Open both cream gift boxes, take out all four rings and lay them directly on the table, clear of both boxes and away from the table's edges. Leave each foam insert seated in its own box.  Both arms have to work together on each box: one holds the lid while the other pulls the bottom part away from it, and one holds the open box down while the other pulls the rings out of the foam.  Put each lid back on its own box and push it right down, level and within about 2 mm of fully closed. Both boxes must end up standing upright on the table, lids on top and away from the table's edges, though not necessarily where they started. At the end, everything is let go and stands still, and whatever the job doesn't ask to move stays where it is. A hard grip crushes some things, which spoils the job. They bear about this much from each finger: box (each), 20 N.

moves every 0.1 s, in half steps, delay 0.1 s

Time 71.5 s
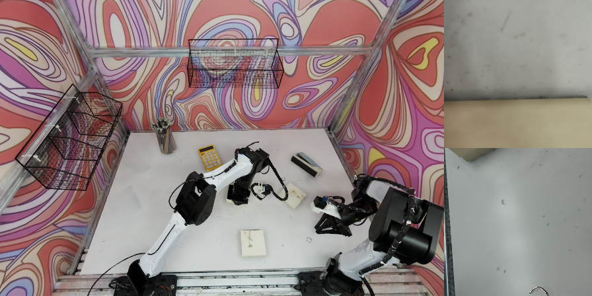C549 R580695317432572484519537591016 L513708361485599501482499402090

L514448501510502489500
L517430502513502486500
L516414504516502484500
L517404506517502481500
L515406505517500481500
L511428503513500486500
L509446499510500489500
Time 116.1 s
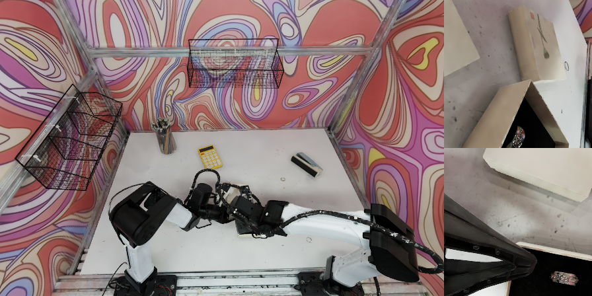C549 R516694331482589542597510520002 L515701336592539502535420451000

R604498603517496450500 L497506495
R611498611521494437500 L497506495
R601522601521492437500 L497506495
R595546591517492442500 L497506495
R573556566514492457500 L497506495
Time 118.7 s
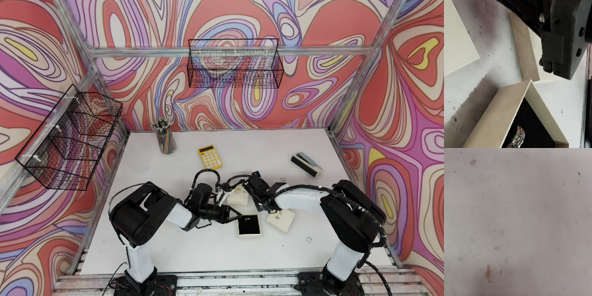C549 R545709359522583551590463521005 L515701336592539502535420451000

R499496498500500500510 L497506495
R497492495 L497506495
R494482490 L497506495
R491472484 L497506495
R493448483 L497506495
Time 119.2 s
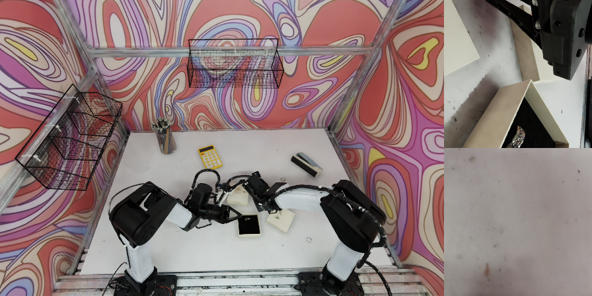C549 R545709358523583550590462522017 L515701336592539502535420451000

R487426486 L497506495
R486408496506502506500 L497506495
R488406500506502506500 L497506495
R477426481502480508500 L497506495
R464446458499460510500 L497506495
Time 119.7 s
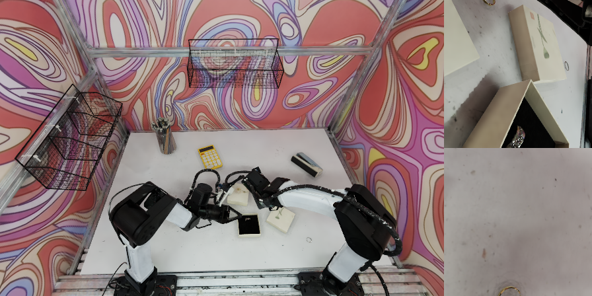C549 R544699357522583551590463522017 L515701336592539502535420451000

R454460448496430516500 L497506495
R449472449494410522500 L497506495
R443478457495394526500 L498506497
R432476463495386531500 L497506495
R424476465497380534500 L497506495
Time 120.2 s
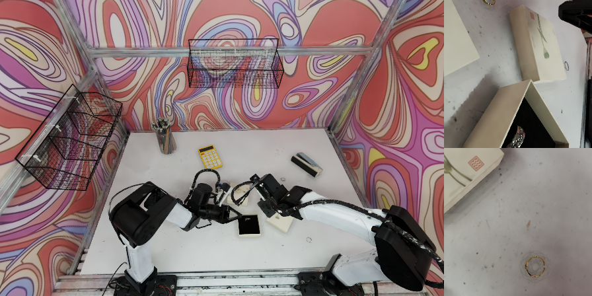C549 R541694349499586552579469553017 L515701336592539502535420451000

R418476462498374536500 L497506495
R415478450501370537500 L497506495
R412476440500366539500 L497506495
R409484431501382537500 L497506495
R408494426499400533500 L497506495
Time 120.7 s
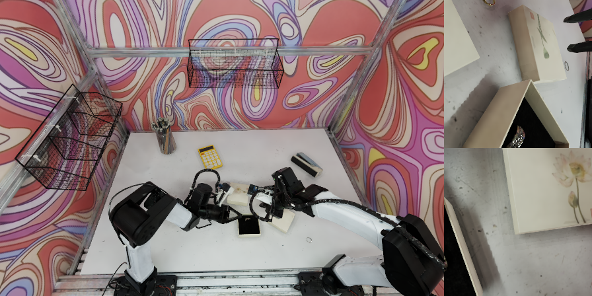C549 R532694343454584528527483595017 L515701336592539502535420451000

R420500442494430525500 L497506495
R432506459487452517500 L497506495
R443514478485470511500 L497506495
R451516484486480508500 L497506495
R461502485489486509500 L497506495
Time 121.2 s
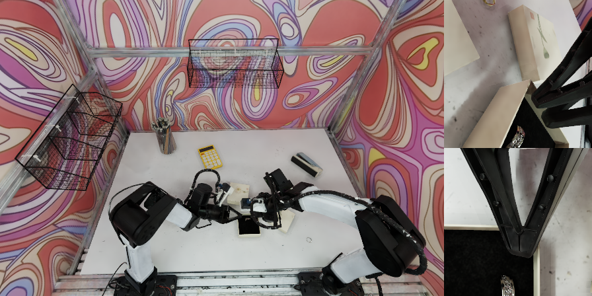C549 R524702336445583504495492600017 L515701336592539502535420451000

R466488490494488513500 L497506495
R474486487495490512500 L498506497
R477486488494492510500 L498506497
R479486487494492510500 L498506497
R479486487494492510500 L496506498
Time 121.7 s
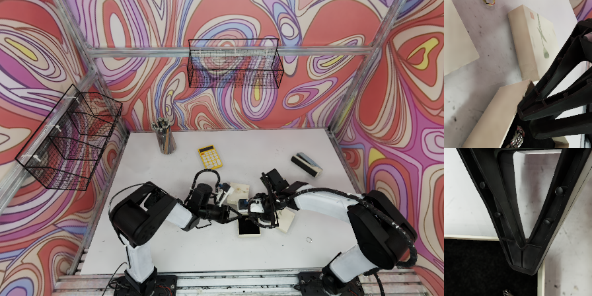C549 R522703336445583502493493600017 L515701336592539502535420451000

R480486489496492509500 L498506497
R484486493498494508500 L498506497
R491488496499498505500 L498506497
R497494499 L498506497
L496506498
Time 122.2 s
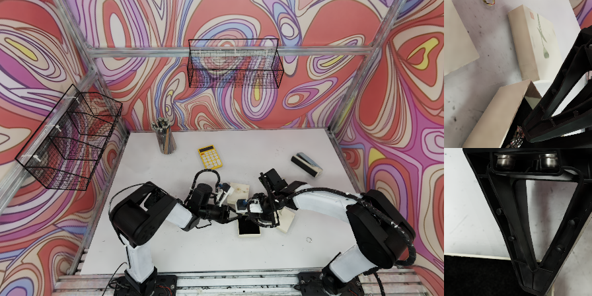C549 R519702334441581498490495599017 L515701336592539502535420451000

L498506497
L498506497
R503502501 L496506498
R503504501499500498500 L498506497
R503514498495500496500 L498506497
R505524497492500493500 L498506497
R508534493490500492500 L496506498
R509538492488500491500 L498506497
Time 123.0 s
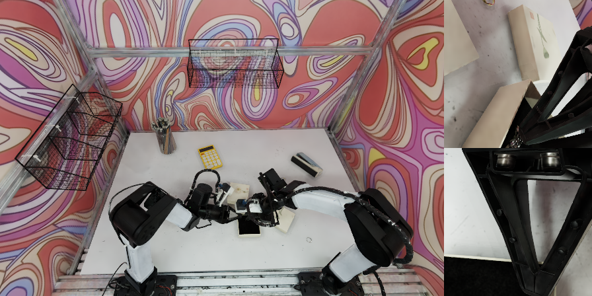C549 R519703334442581496490497599017 L515701336592539502535420451000

R508528493492500493500 L498506497
R506518494495500496500 L498506497
R503506498 L498506497
R503498501502500499500 L498506497
R503498501502500499495 L498506497
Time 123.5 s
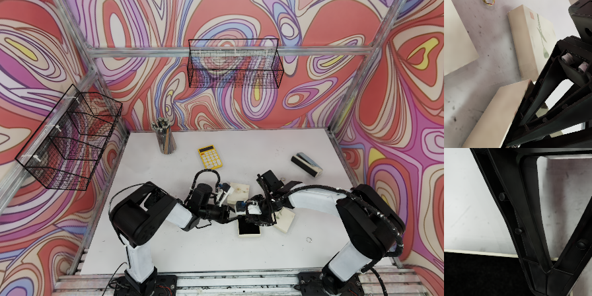C549 R520706333444583493490502599017 L515701336592539502535420451000

R503500501502500499495 L498506497
R503498501502500499494 L497506495
R504500500502500499495 L498506497
R504500500502500499495 L498506497
R504500500500500500495 L498506497
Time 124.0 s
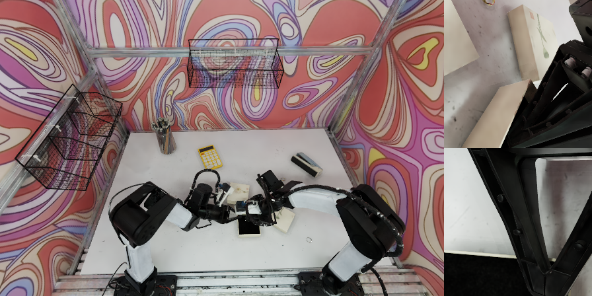C549 R520706333444583493490501599008 L515701336592539502535420451000

R503500498500500500495 L497506495
R503500498500500500495 L498506497
R502492499503500501507 L498506497
R501486502504500502500 L498506497
R499474505507500505500 L498506497
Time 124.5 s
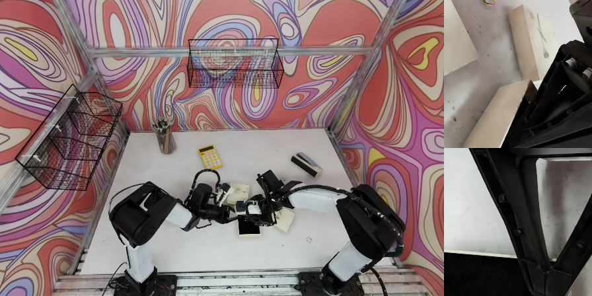C549 R520706333444582493489501599007 L515701336592539502535420451000

R497466506511502507500 L498506497
R495456507515500510500 L498506497
R494450510516502512500 L498506497
R498454508515502510500 L498506497
R497460506512502509500 L498506497
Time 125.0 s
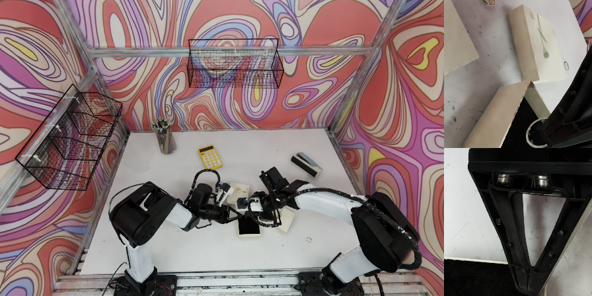C549 R519697335439579500489492599008 L515701336592539502535420451000

R499478503507502505500 L498506497
R501492502 L498506497
L498506497
R503504501 L498506497
R503504501 L498506497
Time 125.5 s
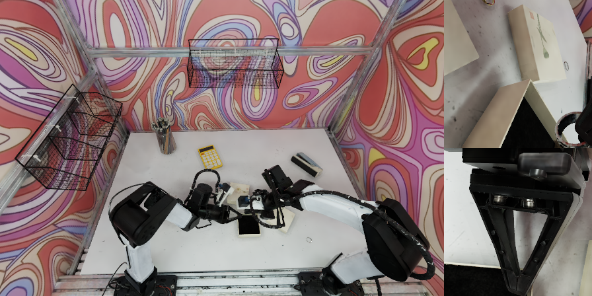C549 R518693336437577504490487599008 L515701336592539502535420451000

R503504501 L498506497
R503504501 L497506495
L498506497
L498506497
L498506497
L498506497
L498506497
L498506497
L498506497
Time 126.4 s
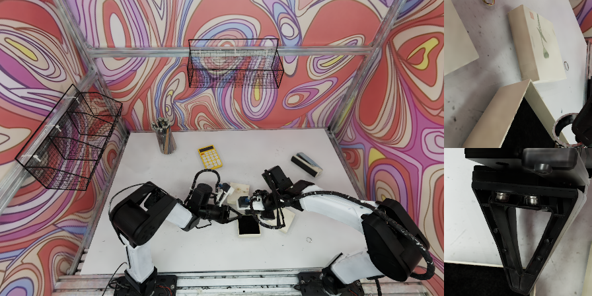C549 R518694335437577504490487599008 L515701336592539502535420451000

L498506497
L498506497
R526500513504500500500 L498498497500502500500
R553500523509500499500 L499492498502502499500
R595498540531500501500 L500480500505500497500
R619496544548494502500 L500470504509500495500
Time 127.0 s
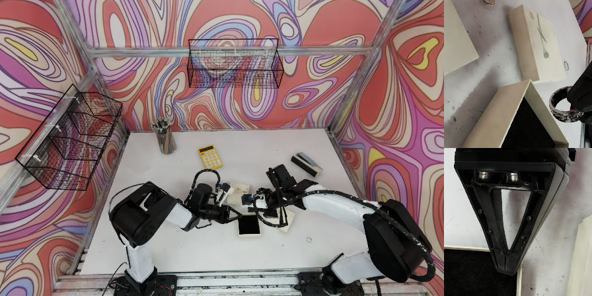C549 R524694339437577509493484598008 L515701336592538502535420451000

R625494543569488504500 L503454505511500491500
R615488551585484503500 L505438509516502488500
R595488548587480502500 L506422510520502483500
R581486552585478503500 L511408515526502480500
R560490548574478503500 L515400521531502477500
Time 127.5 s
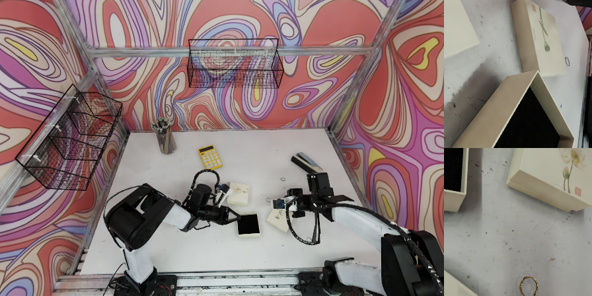C549 R549696346439570537498452587008 L514701334591541502537420453000

R545496541564478502500 L519392528533502474500
R530508531549478501500 L518398531533502474500
R527516526540482502500 L518406531532502475500
R528524523533484501500 L518410531532502475500
R528530521527486503500 L518412531532502475500
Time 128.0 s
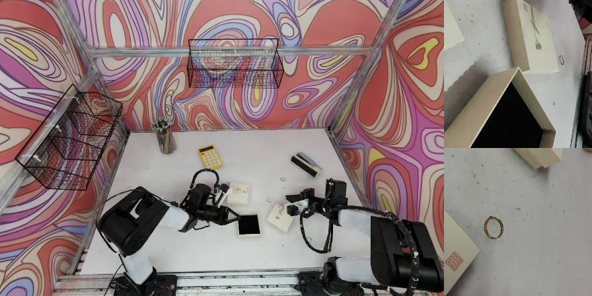C549 R563700353437554555494425566008 L513698333591541502537420453000

R514528513515488503500 L518410531532502475500
R502524503505488504500 L520410530532502475500
R493522495499490505500 L521416527530502476500
R489526490492492507500 L519432524526502480500
R492518493494494506500 L514452520519502484500
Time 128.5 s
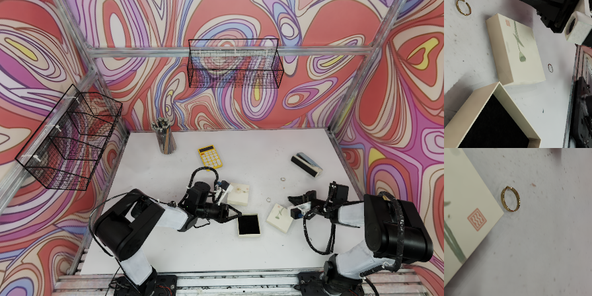C549 R567706355435552555493423563008 L514692335593536504532421448000

R493508495497494506500 L510470513513502490500
R494502497500494504500 L504482507508500493500
R494502497499494505500 L501490506505500497500
R494504497499494505500 L499496503
R494504497499494505500
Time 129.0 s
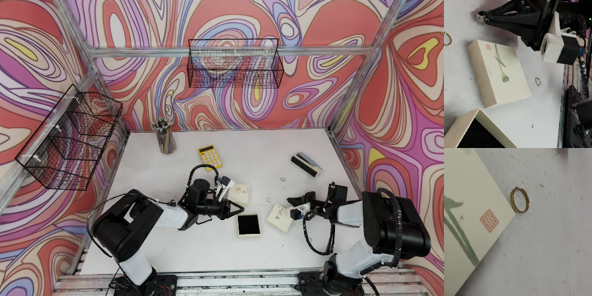C549 R566708354434552554493424564008 L516687336595530505527423442000

R495502499
hold
R499496503
hold
hold
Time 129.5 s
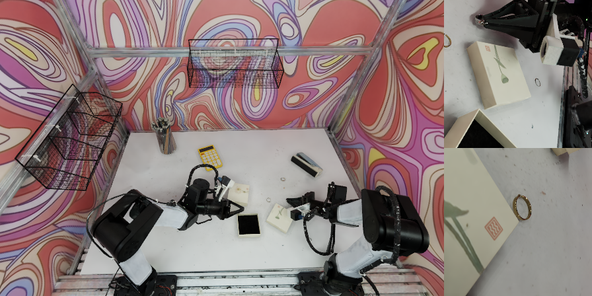C549 R565708354432550553493424564008 L516687336595530505527424441000

hold
hold
R500502500497502499516 L475500494513504502500
R500500500497502499516 L452496489526510505500
R503498498497502499510 L440498480542518508500
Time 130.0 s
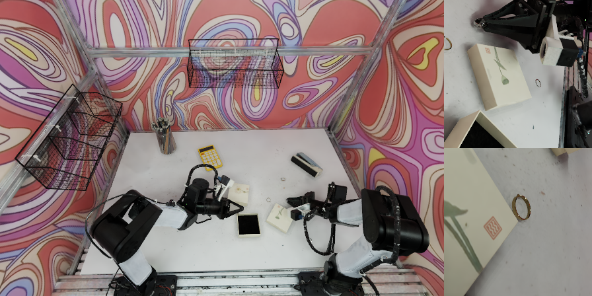C549 R565708354431550553493424564018 L514686337595529506527426438000

R505496497 L444510468549526513500
R512488493 L451528459556534516514
R517478490 L451538457559536519511
R516456488 L440546452575542521540
R512442488 L430550448588548523540
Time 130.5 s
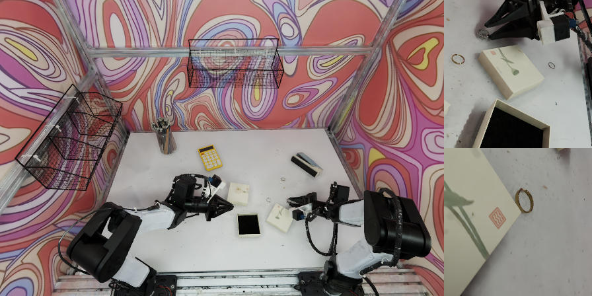C549 R568707353433552553494425566023 L504683336595532506520457412019

R503434489 L428552447575544521540
R499438487 L431556445557538518540
R479462468477512516525 L455550447529528513533
R464482454459526529525 L477540453510520508515
R456500449434548546531 L491526461498514504500
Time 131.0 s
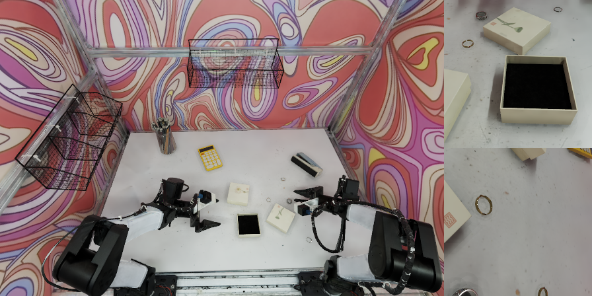C549 R568695352433550555497424565041 L492688332592540505505501400090

R460510452414564555519 L495520468492510502500
R471512462402578562528 L496518473489506502500
R478512466397586562519 L497516474487506501500
R476520463400584558517 L497514479488504500500
R474528460406578553508 L498510485491502501500
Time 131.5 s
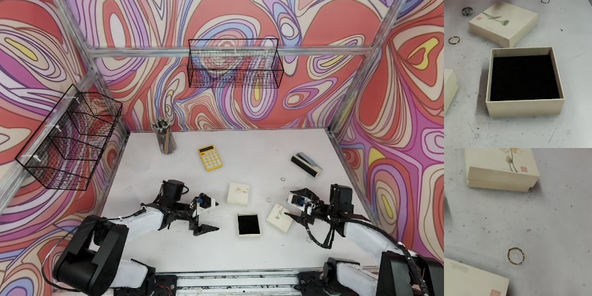C549 R559693344434553553542468585085 L492690329591541501500503400091

R483544471420558533500 L499508491494500501500
R495556484431540517500 L501504497
R505556497449526504500
R506542503467516499500
R502522508482508497500
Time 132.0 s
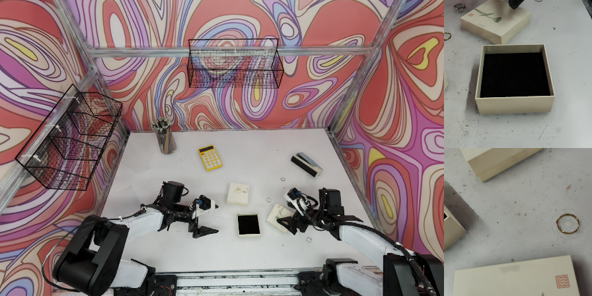C549 R555702337436565541565517574091 L492691327591541500499500400091

R501514513491504496500
R500510512495502496500
R502504511
R502496511504502495500
R503496512506502494500
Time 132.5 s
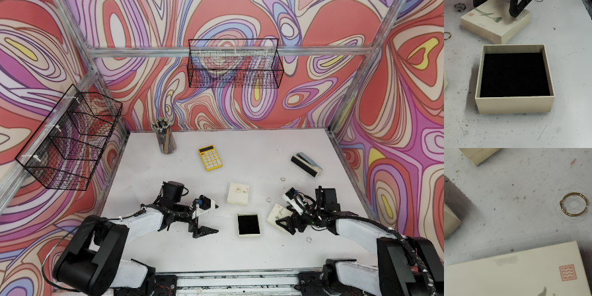C549 R555705337436568536566524571091 L492691327591541500500499400091

R503496512506502494500
R504496511504502495500
R504494511505502497500
R503496510
R501498506
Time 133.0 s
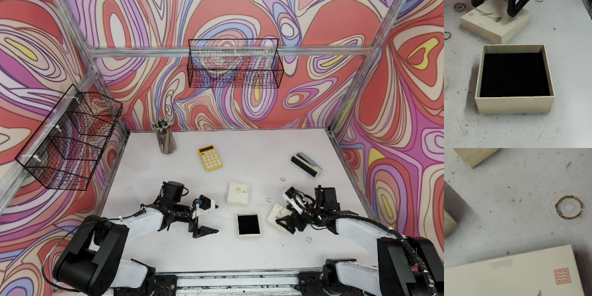C549 R555705338438569537567522571091 L492691327591541500500499400091

R500498504
hold
hold
hold
hold
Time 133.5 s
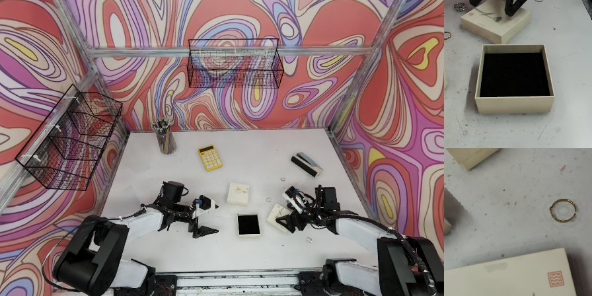C549 R555705339438569538567521571091 L492691327591541499500499400091

hold
R491504489507488496500
R483508480513476490500
R480508477511474491500
R481510476508478493500
R488520479500486496500
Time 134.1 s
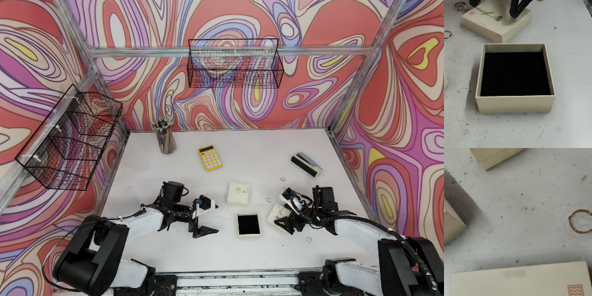C549 R553704338436568536561516578091 L491691328591541500500499400091

R491526480494490497500
R494530482486494496500
R496532481485494497500
R499524487489496497500
R499514491495496499500
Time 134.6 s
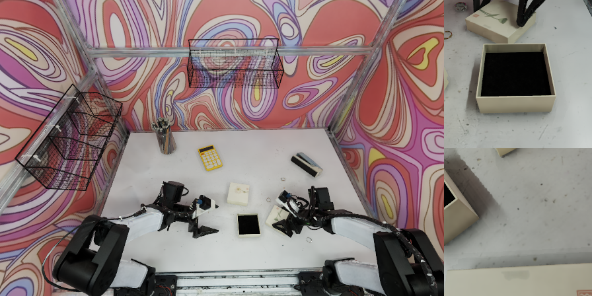C549 R551708336436571530557518580091 L491691328591541500500499400091

R500508496506498494500
R500508496515498489500
R501510495521500485500
R504510495525502483500
R507510500520504486500
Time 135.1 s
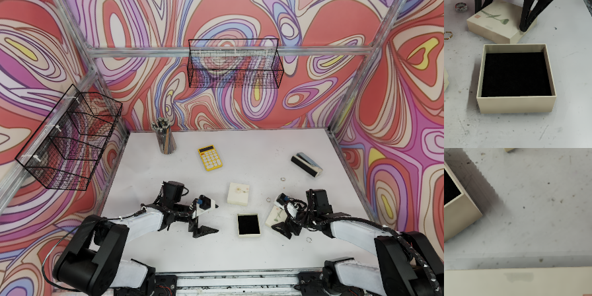C549 R550708335438571534556510582091 L492691328591541500500499400091

R509508504515504489500
R509508504508504493500
R508510498
R506510494501502497495
R506510494499502498495
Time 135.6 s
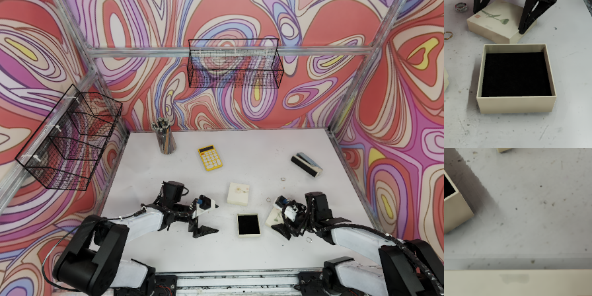C549 R550709336442571540557500582090 L492691328591541500500499400091

R504508495499502498494
R502504496
R502504496
R501504497
R500498500502500499500
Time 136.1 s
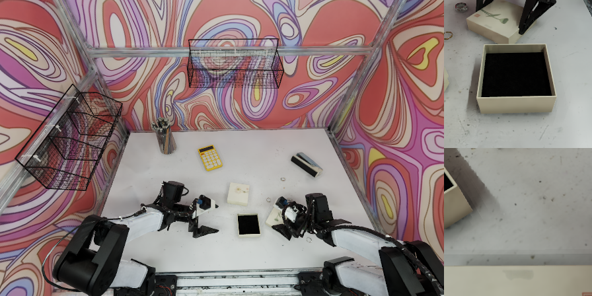C549 R551709336443571541558499582086 L492691328591541500500499400091

R499490503505500501500
R499490503
R499490503
R498494504
R498494504
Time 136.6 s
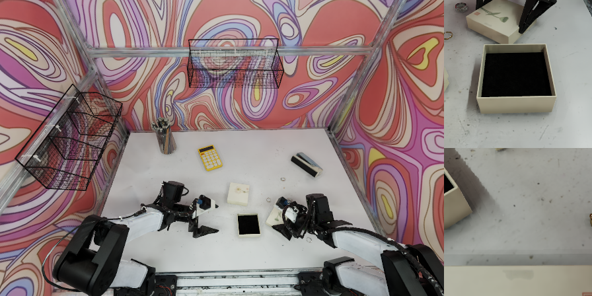C549 R551708336443570542558498581086 L492691328591541500500499400091

R499496503
R498496504
R498496504
R498496504
R499496503
R498496501
R497496502
R496496500
R498496501
R498476508508498502500
R496454514516498504500
R493432520532498507500
R494420525542498508500
R474434506531492505500
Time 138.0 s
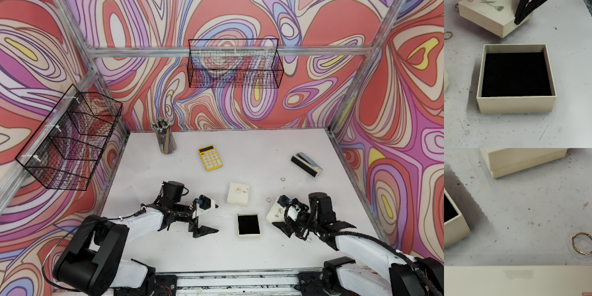C549 R550701338441563550558490581086 L492691328591541500500499400091

R452454486518486499500
R415480462500456484500
R395492455489434469500
R381498463488424463500
R375514460488424460500
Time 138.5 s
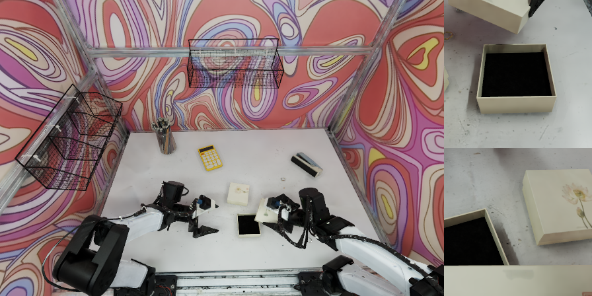C549 R537691335431559542538481590086 L492691328591541500500499400091

R397528447489438469500
R419526445492452479500
R456534461490474483500
R476544475487486482500
R502538496489500485500
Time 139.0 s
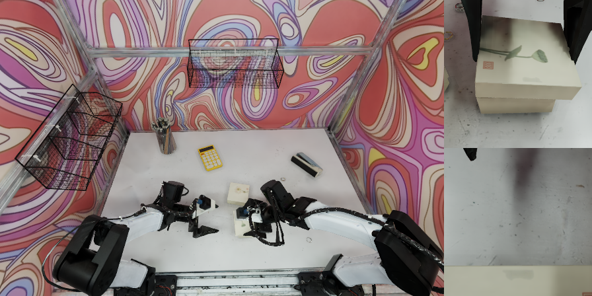C549 R514696326432573506494486599086 L492691328591541500500499400091

R518528511493508488500
R519514512498508492500
R515510510499506494500
R512512505499504494500
R511512503499502494500
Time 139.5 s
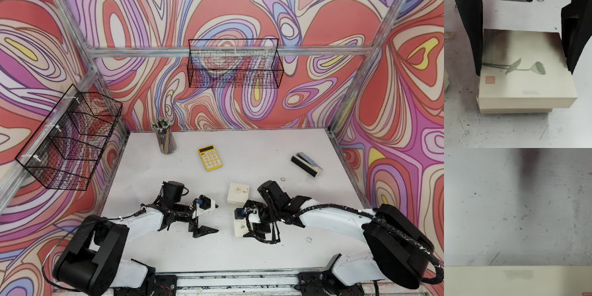C549 R514699326434575504494490599086 L492691328591541500500499400091

R510512501499502494500
R510510501499502494500
R509510499499502494500
R507508500499502494500
R505506501
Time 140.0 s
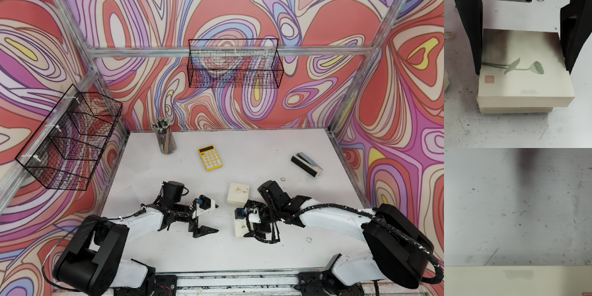C549 R515700327436576504495490599086 L492691328591541500500499400091

R503504501
hold
hold
R498496501
R498496501
R498496501
R498496501
R498496501
R498496501
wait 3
R506498506501504502500
R514496513501506502500
R521496516501508502500
